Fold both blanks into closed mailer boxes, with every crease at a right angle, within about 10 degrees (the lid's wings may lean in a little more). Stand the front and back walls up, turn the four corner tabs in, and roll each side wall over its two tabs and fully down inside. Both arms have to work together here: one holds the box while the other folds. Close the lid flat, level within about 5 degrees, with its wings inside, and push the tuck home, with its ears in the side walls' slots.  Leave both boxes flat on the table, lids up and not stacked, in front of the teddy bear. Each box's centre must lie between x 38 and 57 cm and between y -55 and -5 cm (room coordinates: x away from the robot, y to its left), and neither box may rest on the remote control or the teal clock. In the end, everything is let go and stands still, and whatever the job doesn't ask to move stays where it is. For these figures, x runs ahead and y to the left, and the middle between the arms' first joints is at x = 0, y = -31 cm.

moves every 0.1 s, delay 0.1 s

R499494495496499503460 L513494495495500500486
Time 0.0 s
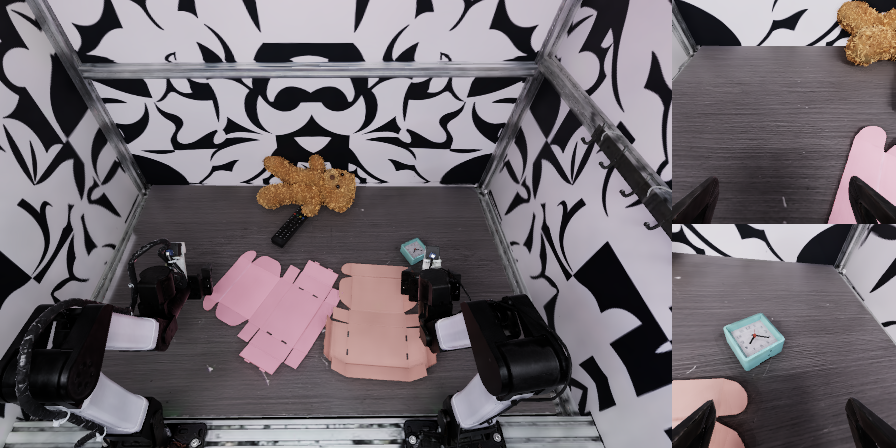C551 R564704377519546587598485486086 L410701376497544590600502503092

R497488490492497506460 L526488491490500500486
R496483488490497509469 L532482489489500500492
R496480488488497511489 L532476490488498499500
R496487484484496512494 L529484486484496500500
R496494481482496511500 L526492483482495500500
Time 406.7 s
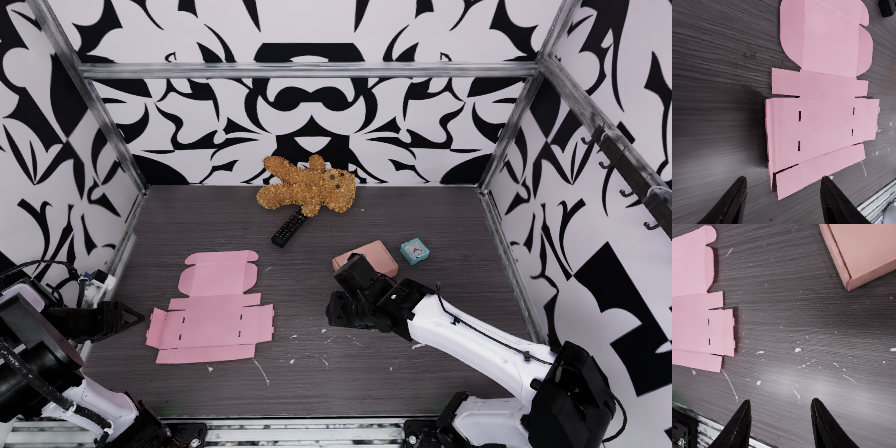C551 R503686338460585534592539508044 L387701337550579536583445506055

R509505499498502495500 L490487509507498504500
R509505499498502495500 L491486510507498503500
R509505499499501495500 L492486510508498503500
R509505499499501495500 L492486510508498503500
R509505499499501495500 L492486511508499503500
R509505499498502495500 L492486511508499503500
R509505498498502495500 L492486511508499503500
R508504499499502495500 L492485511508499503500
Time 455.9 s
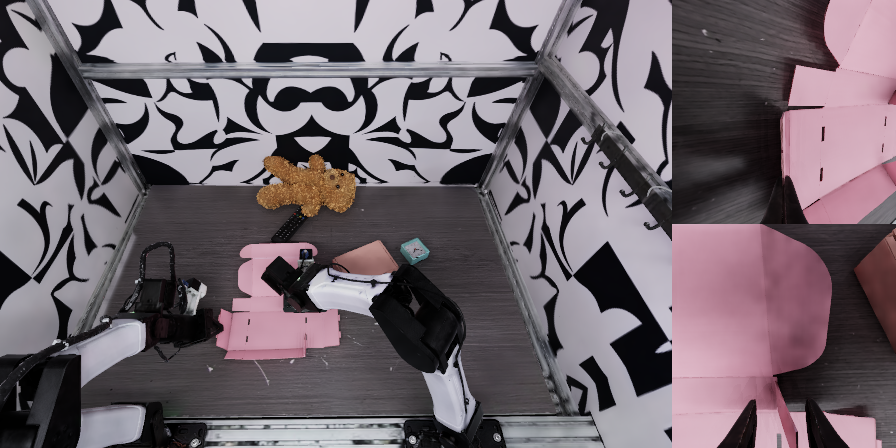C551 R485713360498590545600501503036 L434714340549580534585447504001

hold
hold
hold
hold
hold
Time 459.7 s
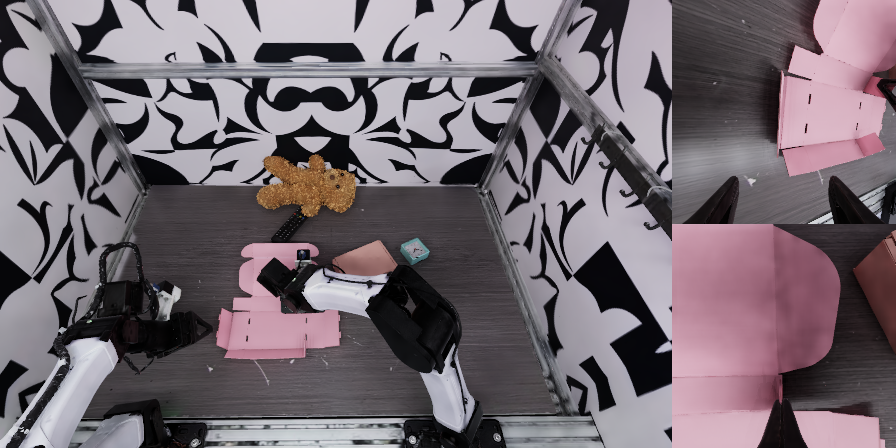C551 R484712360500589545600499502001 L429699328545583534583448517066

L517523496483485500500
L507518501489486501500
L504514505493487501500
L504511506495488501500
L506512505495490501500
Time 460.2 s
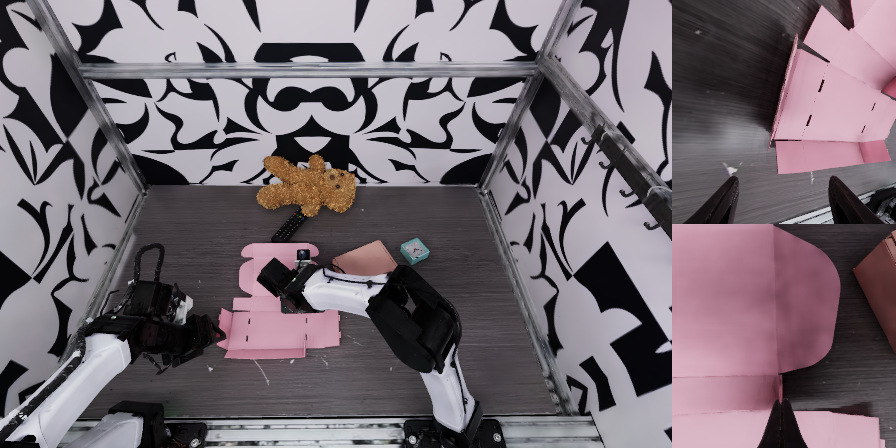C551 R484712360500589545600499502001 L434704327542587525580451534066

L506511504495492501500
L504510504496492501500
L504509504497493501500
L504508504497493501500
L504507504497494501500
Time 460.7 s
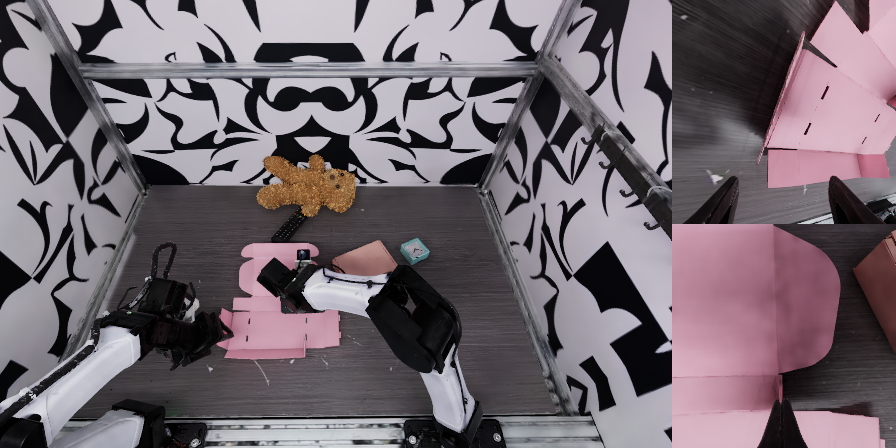C551 R484712360500589545600499502001 L438707328541589522578454542066

L502506503498495501500
L500503503500496501500
L499501503501497501500
L498501502
L498501501
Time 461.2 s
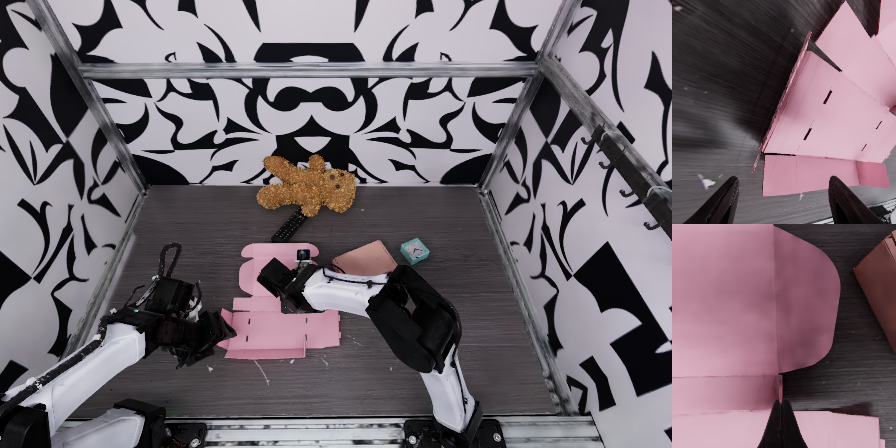C551 R484713360500589545600499502001 L438708329540589522577455545066

hold
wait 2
L499505497503498502500
L500508493505496504500
L501512489507495505500
L499513489507494506500
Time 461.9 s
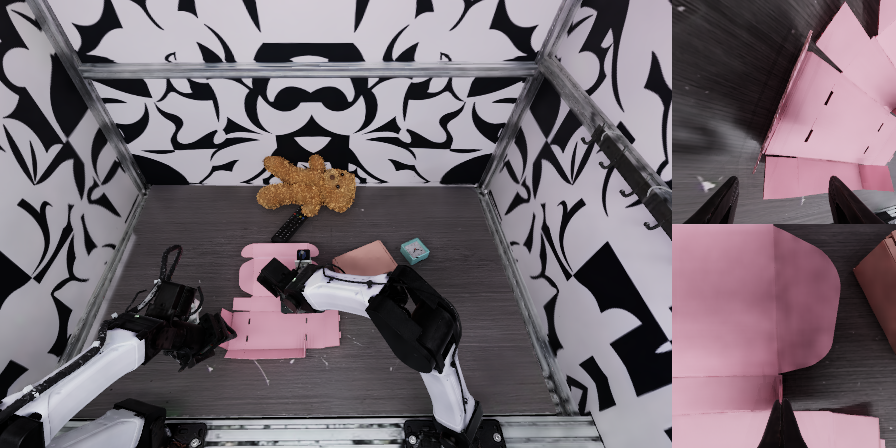C551 R484713360500589545600499502001 L439709327537589526578455544066

L498514491508492506500
L497513493508491506500
L496510497506492504500
L494505502504493503500
L495503504502495501500
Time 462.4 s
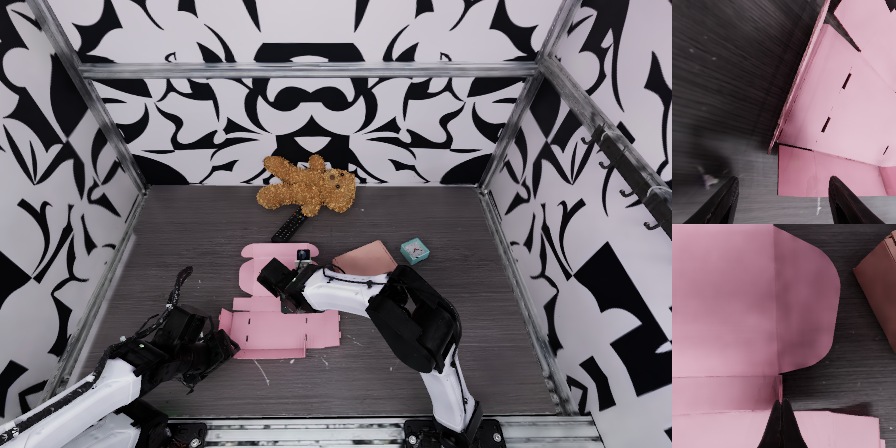C551 R484713360500589545600499502001 L440713323531589535578456544066

L496503502501497501500
L504503501
L511503501
L517502501
L519500504
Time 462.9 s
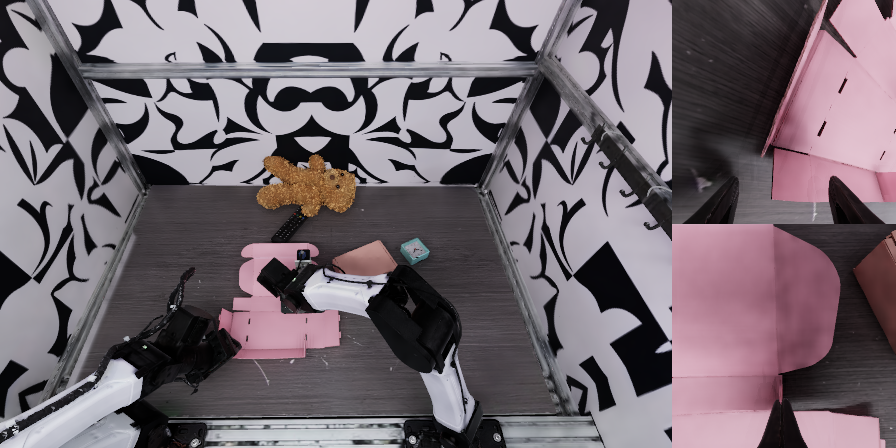C551 R484713360500589545600499502001 L443715322529589534579457544066

L513497507502496500500
L508493510504496499500
L507492511504499502490
L510491511503504506490
L514490511502507508495
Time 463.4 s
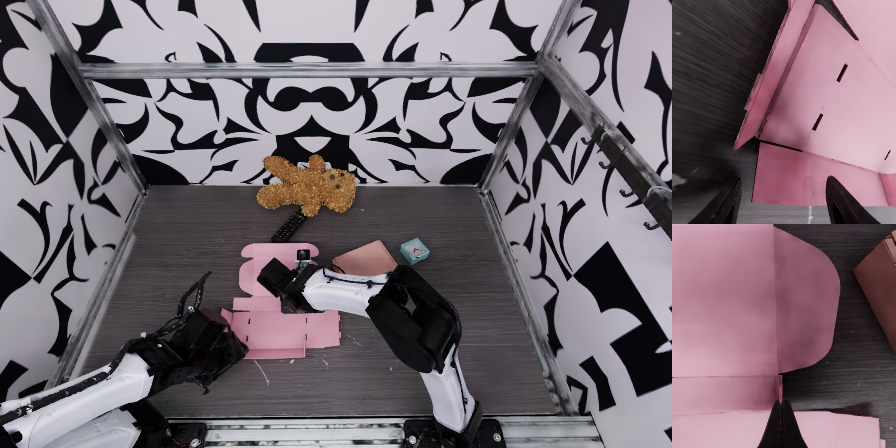C551 R484713360500589545600499502001 L447714324527590534580459543057

L513491510502508509500
L507495506502506509500
L501498503501504507500
L497500501501502505500
L495499502501505507480
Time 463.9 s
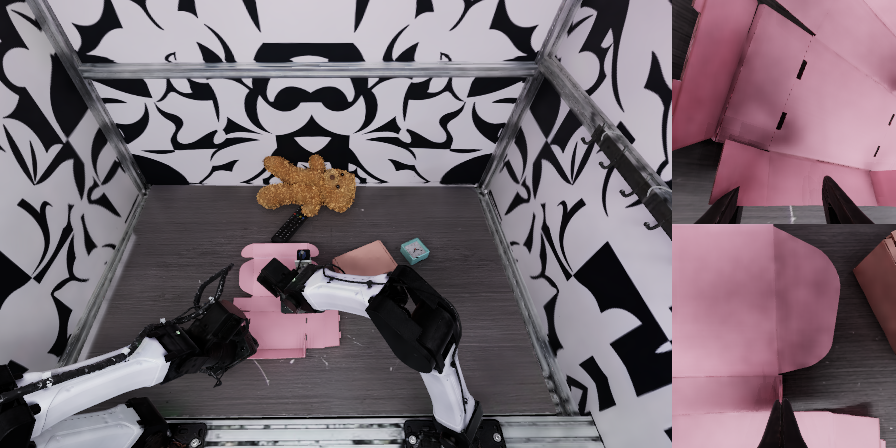C551 R484713360500589545600499502001 L451712326524591534584463539057

L495497503501508510480
L496496504501511513489
L496495505501512514500
L494496503500513515500
L492497502500513515500
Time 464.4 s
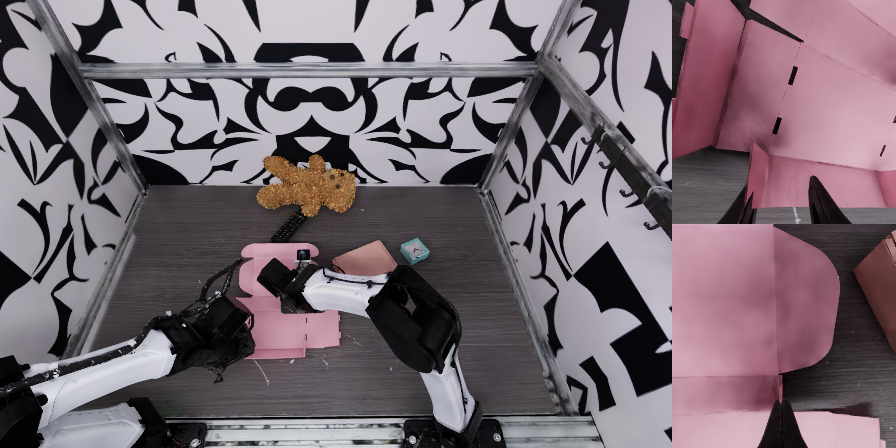C551 R484713360500589545600499502001 L451710328517593532592473529038

L491499500500514516495
L491501498500515517495
L491501498500515518500
L491501498500515519500
L490500499500515519500
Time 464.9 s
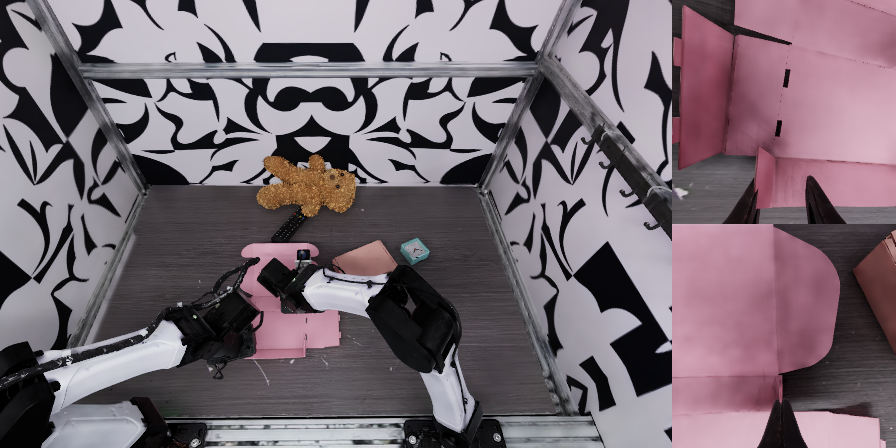C551 R484713360500589545600499502001 L450710328508595530598487515033

L489501499500515519500
L489500499500511514500
L490500499500507510500
L492500499500504507500
L493499499500503506500
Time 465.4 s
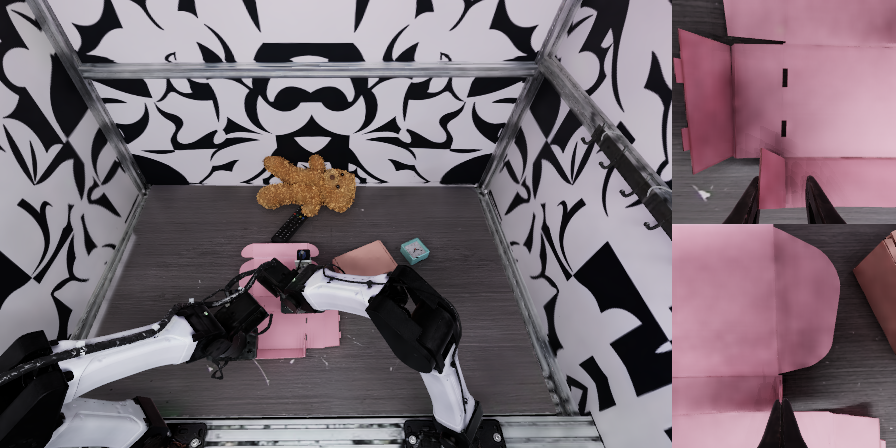C551 R484713360500589545600499502001 L449710328500596529600499504033

L494499500500503505500
L495499500500502505500
L495499500500502505500
L495499500500502504500
L495500500500502504500
L495500500500502504500
L495500500500502504500
L495500500500501504500
L495500500500501504500
L495500500500501504500
L495500500500501504500
L495500500500501504500
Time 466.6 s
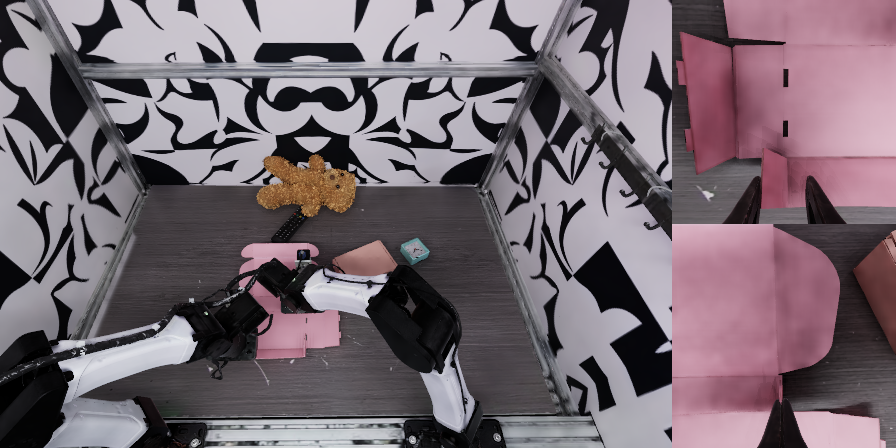C551 R484713360500589545600499502001 L449710328499596529600500503033

L496500499500501504500
L497499499
hold
hold
hold
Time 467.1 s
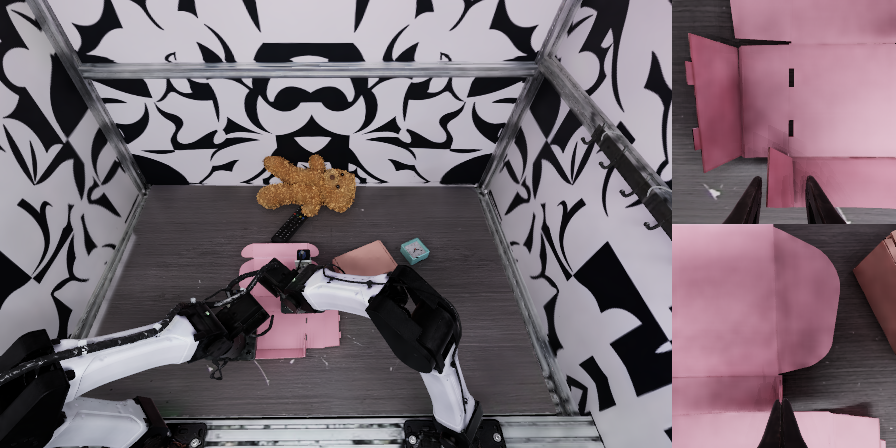C551 R484713360500589545600499502001 L448710328496596529600503503033

hold
hold
hold
L501500500500501500487
L503500500501501500487
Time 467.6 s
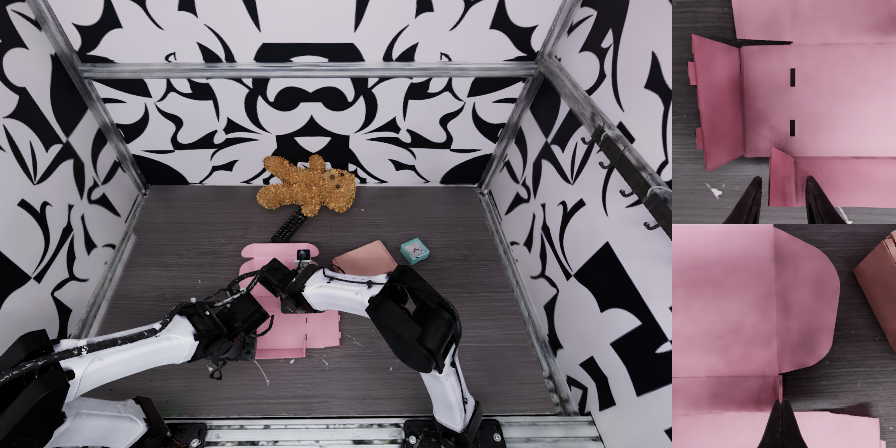C551 R484713360500589545600499502001 L448710327496596529600503502024

L504500499501501501493
L505500499
L503500500501499500480
L501500501501499500480
L500501501500498500494
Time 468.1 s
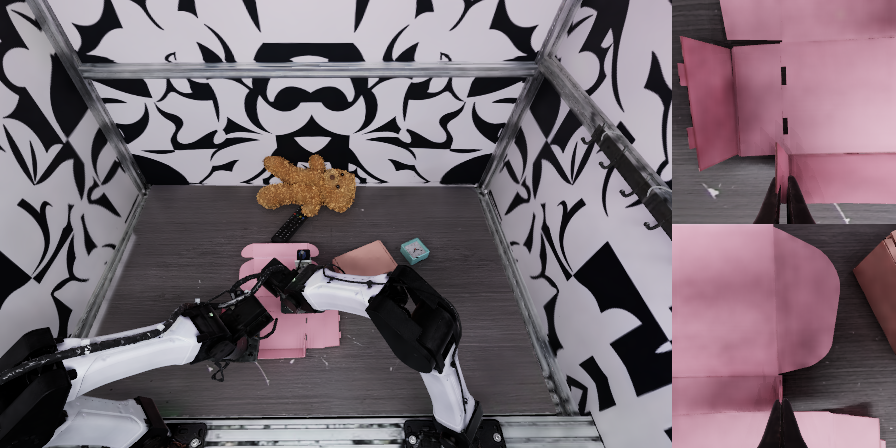C551 R484713360500589545600499502001 L449710327496595530600504499000

hold
hold
hold
hold
hold
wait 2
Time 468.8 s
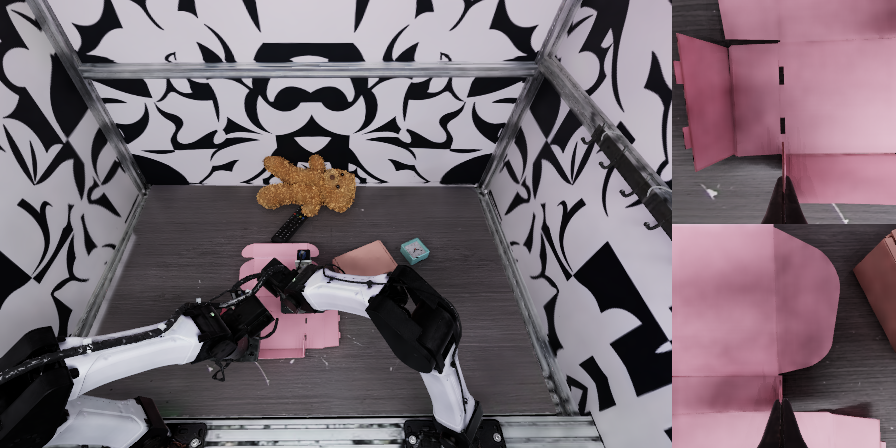C551 R484713360500589545600499502001 L449710327496595530600505500000

L499500500500499500530
L499500500500499500530
L499500500500500500520
hold
hold
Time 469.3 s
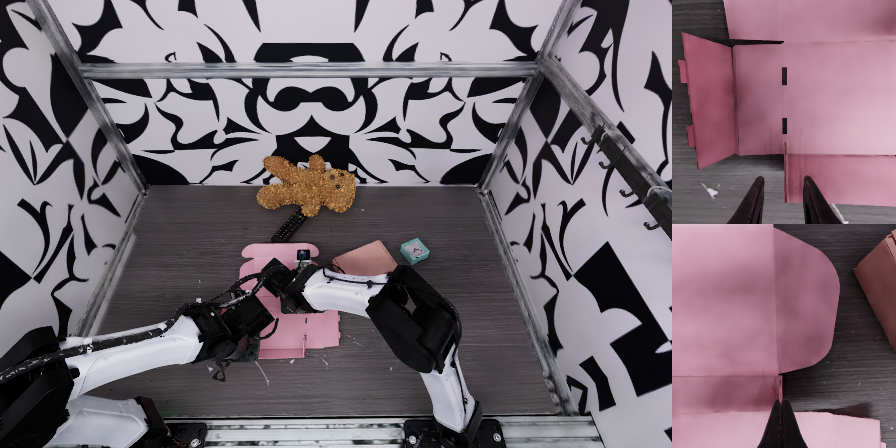C551 R484713360500589545600499502001 L449710327495595530600505501030

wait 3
L500484494
L500469489
L500454485
L499448483
L494466485
L490485488498498503500
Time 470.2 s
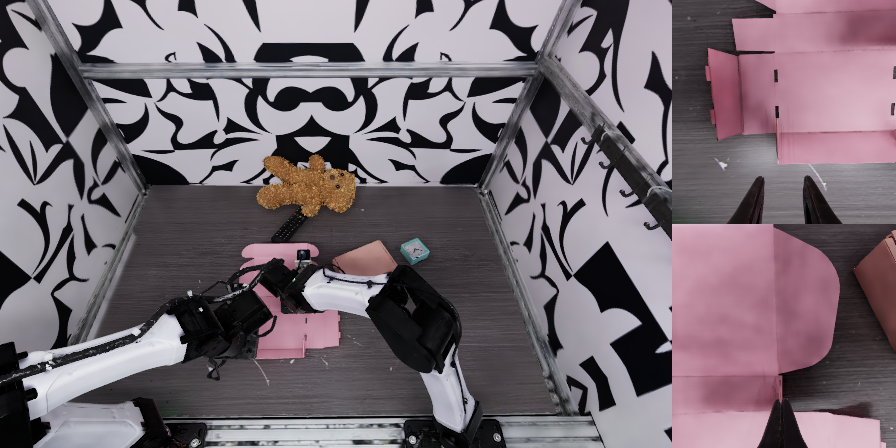C551 R484713360500589545600499502001 L451695325499595533600501499030

L485493503497500498537
L484488519497503492537
L486483527498506487519
L491485531499511483500
L498489534499515480500
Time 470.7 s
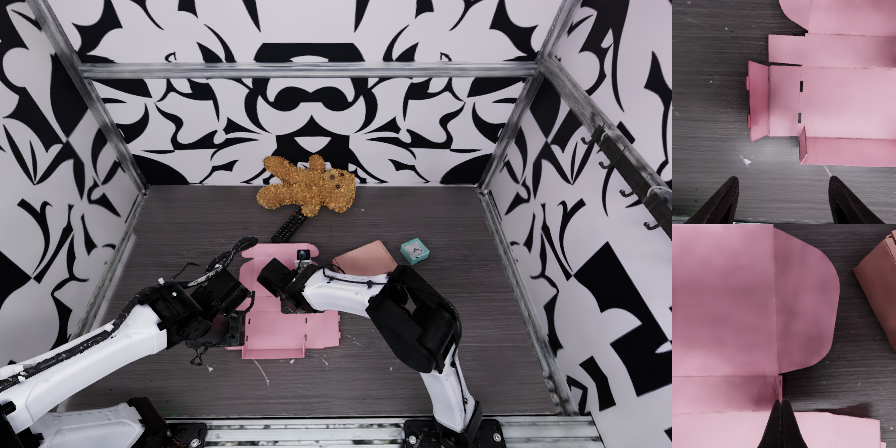C551 R484713360500589545600499502001 L441692332504596528600494505066

L501492533500516480500
L504495536502517479500
L505499538502518478500
L505500539503517478500
L507507539505517477500
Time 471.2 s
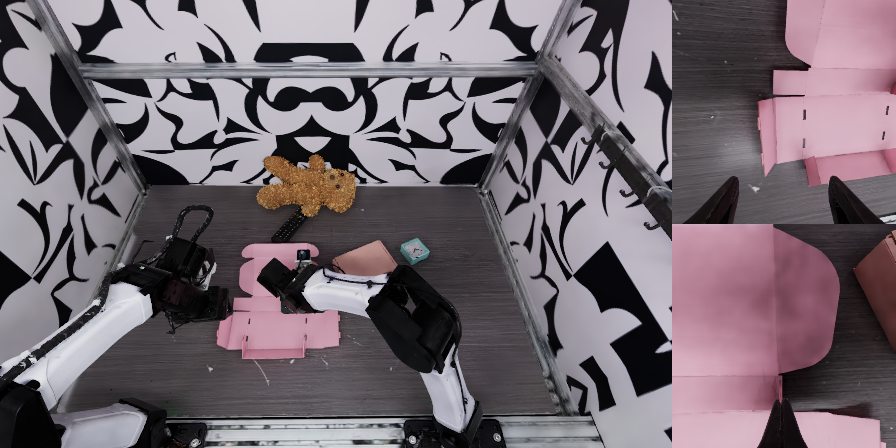C551 R484713360500589545600499502001 L434694343522595522597477501066

L512511535506518476500
L513511530507516478500
L516510524507514480500
L518507519508512482500
L517506514508510484500
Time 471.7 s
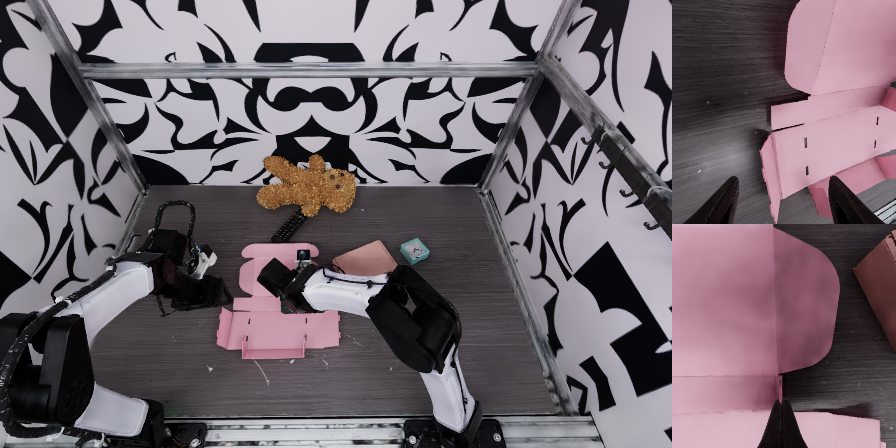C551 R484713360500589545600499502001 L434702352542589518591459491066

L515507510506508486500
L513507506505507488500
L512508504504506489500
L510507503503506489500
L510507503503505490500
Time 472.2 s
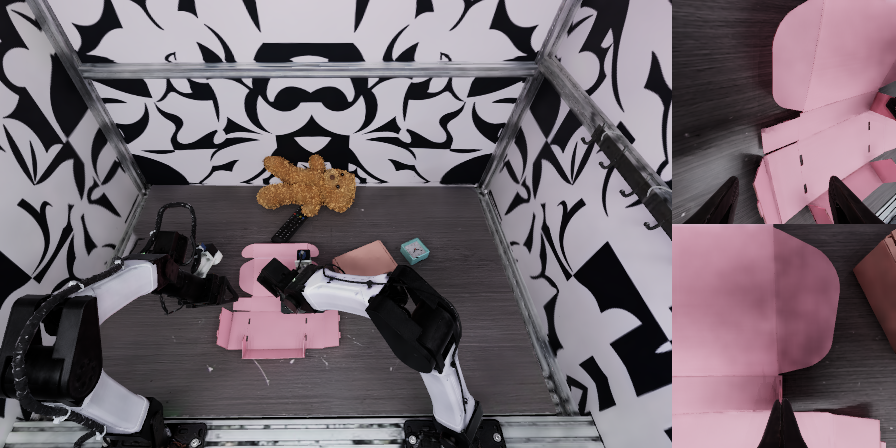C551 R484713360500589545600499502001 L436706355551584518586451485066

L509507502503505490500
L510505501503505491500
L509502500502504492500
L508500499502504492500
L508498499502504493500
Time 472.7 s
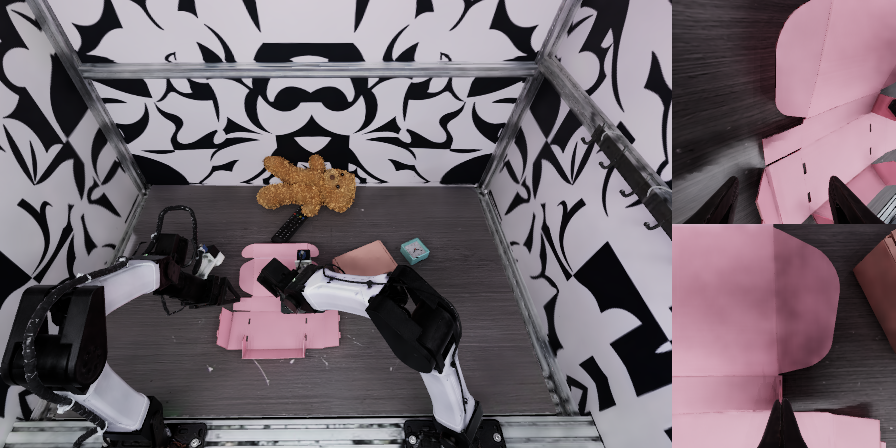C551 R484713360500589545600499502001 L436708356553583518584449484066

L507498499502503493500
L508498499502503494500
L508498499502503494500
L507498499502503494500
L507498499502503494500
L507498499502503494500
L508498499502503494500
L507498499502503494500
L507499498502503495500
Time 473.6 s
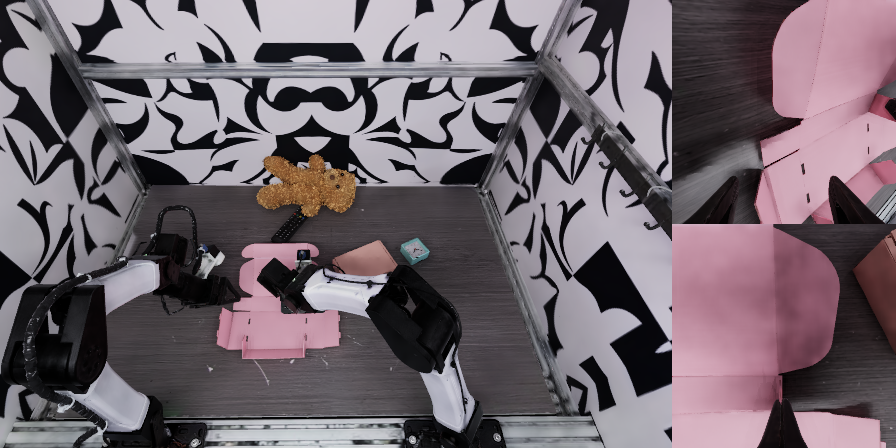C551 R484713360500589545600499502001 L437708357555582518583448483066

L506500497501502495500
L505500497501502495500
L505500497501502495500
L505499498501502496500
L505499498501502496500
